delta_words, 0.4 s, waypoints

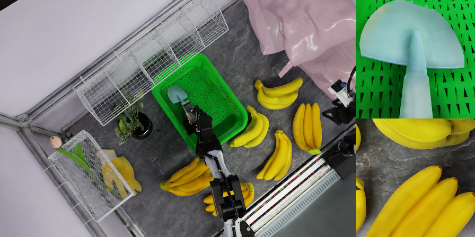R 553 1393 238, -51 85 16, 71 30 64, 67. L 34 1564 256, -41 59 70, 87 0 50, 46. Camera 1587, 0 99 14, 100 0 0

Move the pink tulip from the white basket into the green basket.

R right 0 tipaway 0 open 1 L right 9 up 93 near 53 tipnear 6 ccw 6 tipleft 4 open 1
